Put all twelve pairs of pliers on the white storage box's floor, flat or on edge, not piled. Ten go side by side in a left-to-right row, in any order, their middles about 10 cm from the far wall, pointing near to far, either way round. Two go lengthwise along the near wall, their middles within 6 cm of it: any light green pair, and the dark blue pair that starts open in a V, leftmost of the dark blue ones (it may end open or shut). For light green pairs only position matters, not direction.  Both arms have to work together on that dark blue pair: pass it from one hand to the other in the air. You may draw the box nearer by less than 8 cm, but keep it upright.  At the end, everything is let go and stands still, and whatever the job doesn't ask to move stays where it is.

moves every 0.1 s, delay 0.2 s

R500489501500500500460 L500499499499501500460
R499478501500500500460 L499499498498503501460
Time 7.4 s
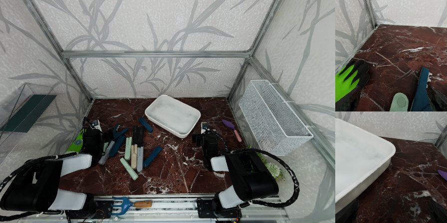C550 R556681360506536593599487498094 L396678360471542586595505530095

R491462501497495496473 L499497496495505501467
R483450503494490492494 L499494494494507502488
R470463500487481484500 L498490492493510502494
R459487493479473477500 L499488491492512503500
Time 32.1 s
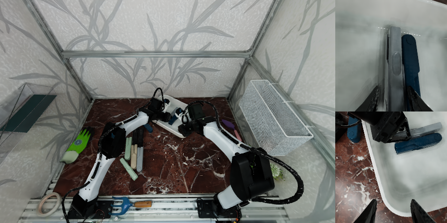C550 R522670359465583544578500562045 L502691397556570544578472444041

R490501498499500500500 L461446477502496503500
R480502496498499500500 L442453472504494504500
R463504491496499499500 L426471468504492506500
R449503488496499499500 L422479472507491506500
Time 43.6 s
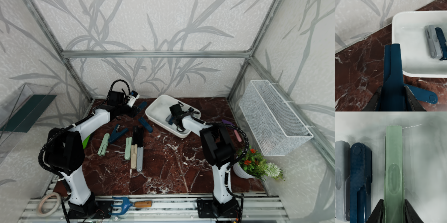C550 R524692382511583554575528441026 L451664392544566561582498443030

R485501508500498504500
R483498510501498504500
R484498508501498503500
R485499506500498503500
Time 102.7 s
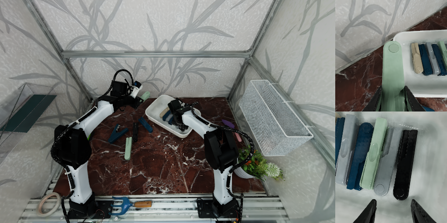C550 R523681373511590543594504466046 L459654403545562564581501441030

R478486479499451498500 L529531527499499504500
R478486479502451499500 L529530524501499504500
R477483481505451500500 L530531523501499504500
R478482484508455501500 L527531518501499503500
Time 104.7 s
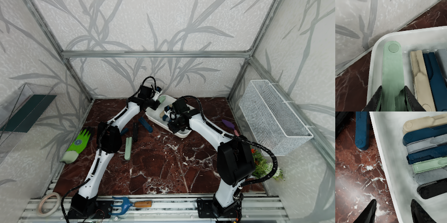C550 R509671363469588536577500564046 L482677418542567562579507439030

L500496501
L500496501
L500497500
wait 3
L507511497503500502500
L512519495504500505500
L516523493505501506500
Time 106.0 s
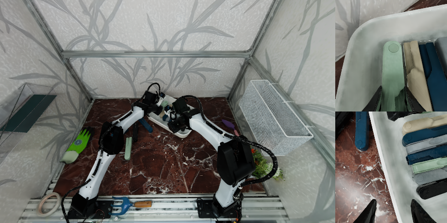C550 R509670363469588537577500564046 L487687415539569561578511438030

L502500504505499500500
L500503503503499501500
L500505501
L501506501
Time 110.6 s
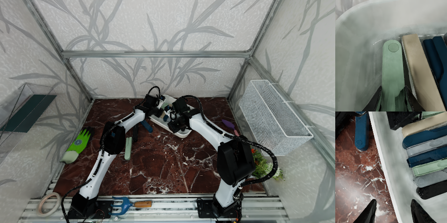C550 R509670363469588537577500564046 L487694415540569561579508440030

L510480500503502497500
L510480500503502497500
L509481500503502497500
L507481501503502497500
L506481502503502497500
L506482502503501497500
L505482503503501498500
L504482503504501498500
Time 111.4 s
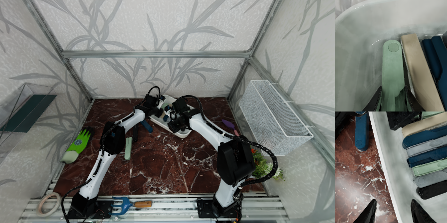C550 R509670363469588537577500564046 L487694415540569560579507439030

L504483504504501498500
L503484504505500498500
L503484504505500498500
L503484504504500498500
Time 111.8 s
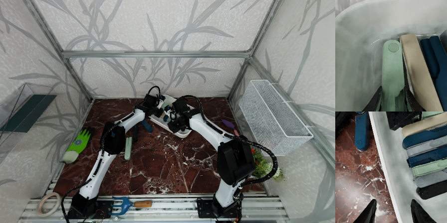C550 R509670363469588537577500564046 L487694415541569559579506439030

L503486504504500499500
L502489503503500499500
L501493502
L500495502
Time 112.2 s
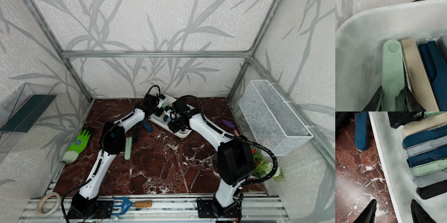C550 R509670363469588537577500564046 L488691415542567561579506439030

hold
L499502500
L498504500
L498504500
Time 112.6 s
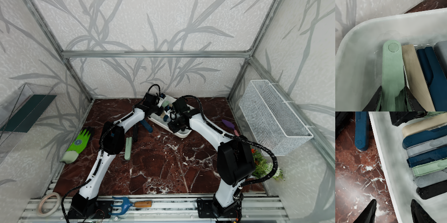C550 R509670363469588537577500564046 L489689416543566562579507439030

L499504499
L499503500499499501516
L499503500499499501516
L499503499499500501511
L499503499
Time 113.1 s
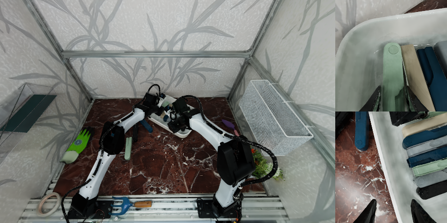C550 R509670363469588537577500564046 L489689416543566562579507439044

L499503499
L499503499
R500495501 L497493497
R499489501 L494484495499499500500
R494481504 L481470490499495500500
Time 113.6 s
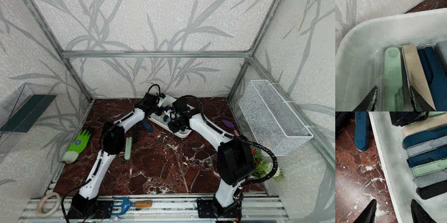C550 R509670363469588537577500564046 L489689416543566562579507439045

R489477506 L469457485499490499500
R477485510 L452454478498484499500
R469495512 L441456475498479498500
R462509510496500499500 L429469471497475498500
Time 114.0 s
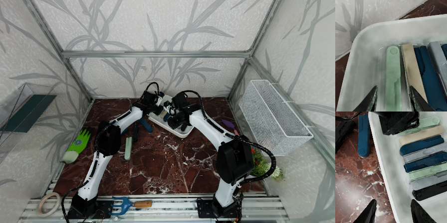C550 R506662368469586540577499563046 L484678410540566563581506442045

R461515509496501498500 L424479469498473498500
R463518509497502499500 L426490464498473498500
R463517510498503499500 L429494461499474497500
R463518508 L432498457501474497500
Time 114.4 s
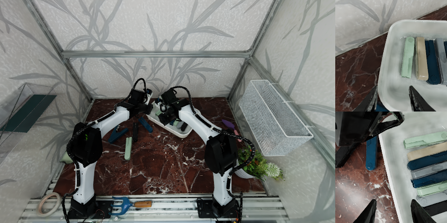C550 R492665372468587537576500565046 L463667397525568568592504462045

R462519507 L433500455502474497500
R462522504 L435505453502474497500
R462523503 L437508452503474497500
R467522502 L444512457503477498500
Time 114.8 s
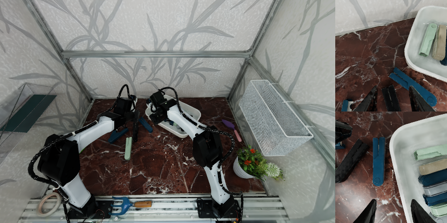C550 R481670375468587537576500565046 L446666382512569572598502481045

R472520501 L451514461503479498500
R481516500 L462514472502483499500
R486512500 L469514478502486499500
R492508499 L478511489501490499500
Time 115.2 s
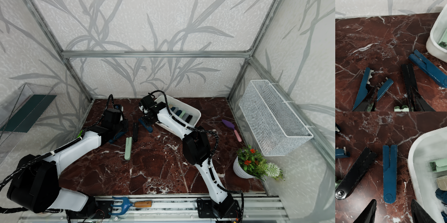C550 R469676376469588537576500565046 L431667367500567574600500501045

R495505499 L484510494500493500500
R498504499 L489507499500495500500
R498503499 L490508499500496501500
R498503499 L490509498499496501500
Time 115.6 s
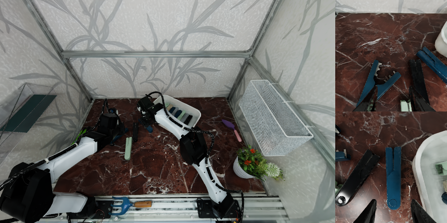C550 R467678376469588537577500564046 L426668363495566575600499507045

R498503498 L490509498499496501500
R499503498 L492508498499497501500
R500502499 L495506498
R501502500 L498504499
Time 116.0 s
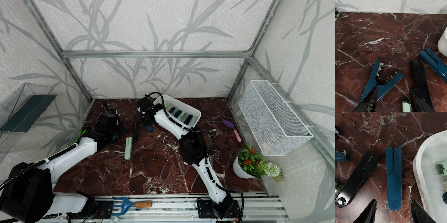C550 R467678376470588537577500563046 L425669363494566575600499510045

R501502500 L500502500
R501502500
hold
hold
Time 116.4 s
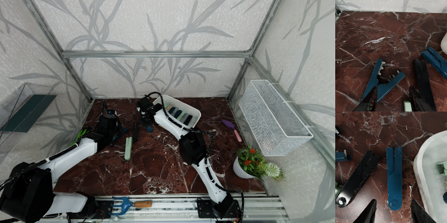C550 R467679376470588537578500563046 L424670363492566575599499511045

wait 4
R505513496500499500500
R508523493500498500500
R510524491
R502500498505497504500
R494480508509497508500
R491472512511497509500
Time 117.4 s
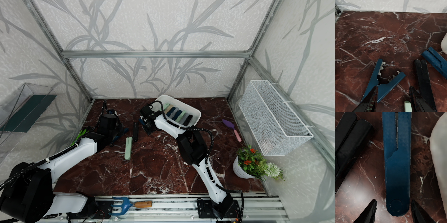C550 R471695370477593529577500563046 L424670363492566575599499511045

R493475511510498508500
R496481508507498506500
R496481507506498505500
R496480507506498505500
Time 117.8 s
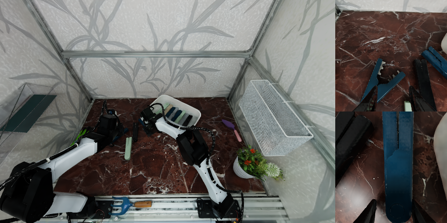C550 R471697371473591533577499564046 L424670363492566575599499511045

R497483507505498505500
R498486505505499504500
R498487506505499504500
R498487504504499503500
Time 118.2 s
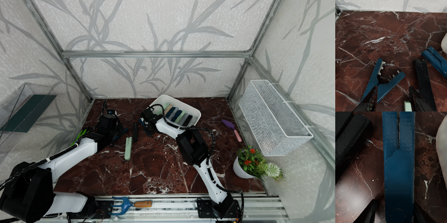C550 R470698371472590534577499564046 L424670363492566575599499511045

R498487503503498503500
R499487503502498503500
R499487503503498502500
R500487503503499502500
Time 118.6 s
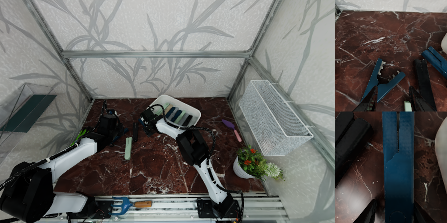C550 R470698372471589535577500564046 L424670363492566575599499511045

R500487503503499502500
R500487502502499502500
R500487502
R499488502
R498490501
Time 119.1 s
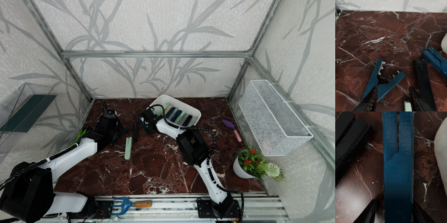C550 R470697372471589536576499565046 L424670363492566575599499511045

R498494500
R499498499
R499500499
hold
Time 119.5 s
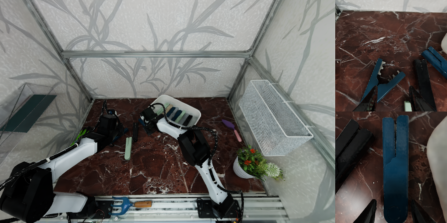C550 R470695373469588537576499565046 L424670363492566575599499511045

R499500500500500500478 L500500500500500500505
R499500500500500500478 L500500500500500500505
R500500500500500500488
R500500500500500500493
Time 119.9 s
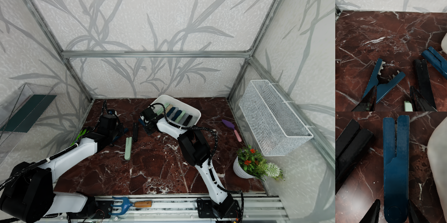C550 R470695373469588537576500565032 L424670363492566575599499511049

R500500500500500500493
R499500500500500500493
L502501501
L504501502
R497490498 L507502504
R494480497 L508502506
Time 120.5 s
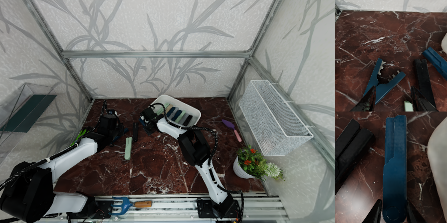C550 R470695373469588537576500565032 L424671363492566574599500511049

R491461495 L512502507
R488444495501503501490 L514502507
R495429492500510499490 L515501508
R506422489499517498490 L515499509503498500500
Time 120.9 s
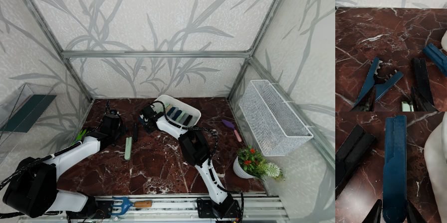C550 R469689373470588536576500565032 L426673364492568573599500510049

R534438491496528494504 L514499510503497500500
R558460494494536490500 L514499510503497499500
R576484495491540486490 L514500509503497499500
R585496500492542485490 L514501508503498499500
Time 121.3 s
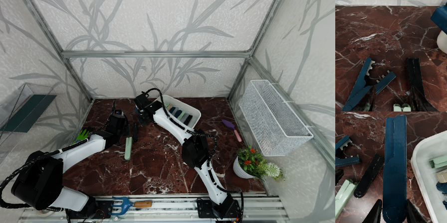C550 R468665371473587542584500554032 L431675365492568573599500510049

R590499502494543485504 L514501507503498500500
R589496502497542485500 L514501507503498500500
R586495499500541485490 L514501507504498500500
R585499496501540483490 L515501507504498500500
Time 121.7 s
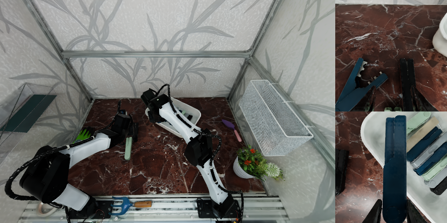C550 R490662371500592539598492520032 L436677367492568572599500510049

R584508493502540482504 L513501506503497500500
R582515492503540481500 L511500506503497500500
R571523491504535482490 L508499506503497500500
R560526493506530483490 L505499504503498500500
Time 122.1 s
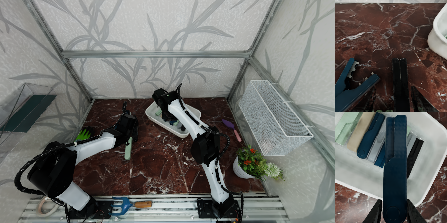C550 R514663370526591533596479483032 L441679368492568573599501510049

R543523495507522486504 L503498503503498500500
R530519499509517489500 L502497503503498500500
R519508502509511493490 L501497503503499500500
R513500503508507494490 L501497502
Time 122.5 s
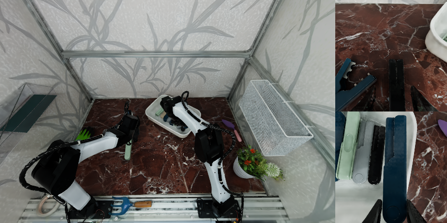C550 R530673366547586522583465457032 L443680369491567573599500511049

R511494504507504495504 L501497502
R511493503505503495500 L500498502
R511495501504503495490
R511497500503503495490
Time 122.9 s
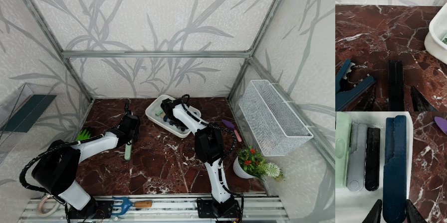C550 R531674366548584524582467453032 L443679369491567574599500512049

R509498500502502495504
R506498500501501497500 L500502499
R503498500501501498490 L500502499
L500502498
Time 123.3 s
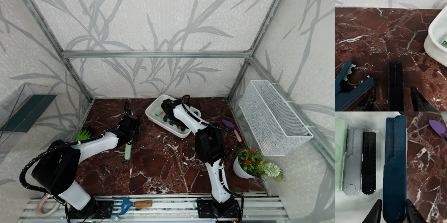C550 R532674367551582525580466450032 L443679370491565575599500512049

L499502498
R500500499499500500504 L499502499
L499502499
R500500499499499500490 L499502499
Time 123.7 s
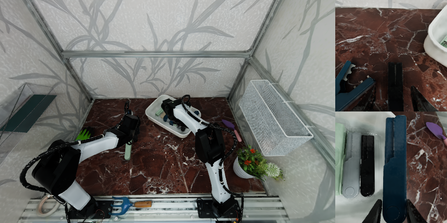C550 R533673367552581526579465449032 L443679370491565575599500512049

L499502499
R500500499499499500504 L499502499
L499502499
R500500499499499500490 L499502499
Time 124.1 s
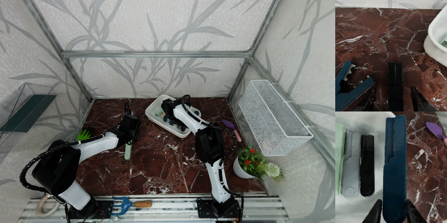C550 R533673367553581526579465449032 L443679370491565575599500512049

L499502499
R500501499499500500504 L500501499
hold
R500501499499500500490
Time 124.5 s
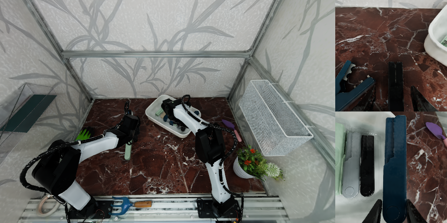C550 R533673367552581526579465449032 L443679370491566575599500512049

hold
hold
R499501501500500500504
R498508503497499496500 L502515499499501500500
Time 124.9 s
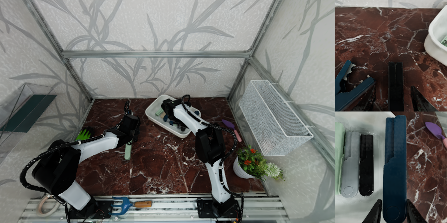C550 R533673366553581525579465449032 L443679369491566575599500512049

R498513505495498493500 L504528498499503500500
R497515506495497492490 L504530498499503500500
R497523506493496489490 L506527500500503499500
R498526506491496486504 L508517504503503497500
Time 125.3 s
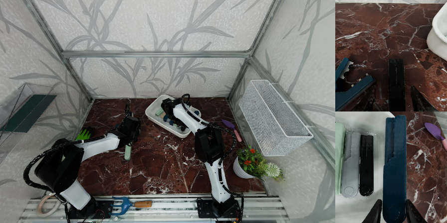C550 R533673367554581524578463450032 L442685368490567574599501512049

R498521506493496488500 L509509506504503497500
R498521504496497491500 L508508504503503498500
R498518501497497494490 L507506503502502498500
R498519503499498495490 L506509501
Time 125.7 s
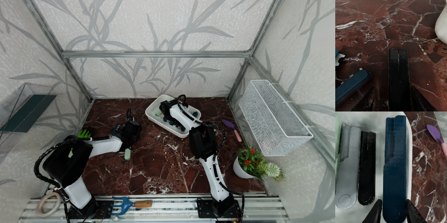C550 R533679369560577521576453454032 L443692368491567574599501512049

R498521503498498496504 L505507501
R498524502498499496500 L505504501
R498526501498499496500 L505500502
R498523501498499496490 L505499502
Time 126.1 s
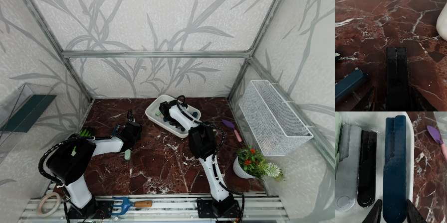C550 R533680370561577521576452455032 L443694368491567574599501511049

R498520501499499497490 L505499501
R497517501499499497504 L505500501
R497515501499499497500 L504500501
R496513502499499497500 L504501500
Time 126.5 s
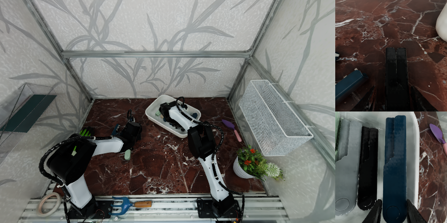C550 R533682370561577520575451456032 L443694369491566574599500511049

R495515502502499501490 L502500500
R495514503504500506490
R494511503507501510504
R492502506510502515500
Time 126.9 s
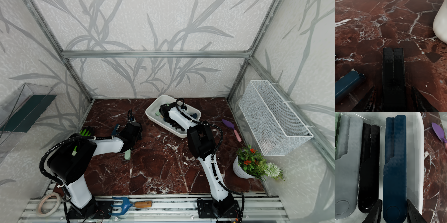C550 R533685369562576520575451456032 L444694369493566575599499510049

R489497507510502514500
R491496508507501511490
R493497507505501507490
R494498505503501506504
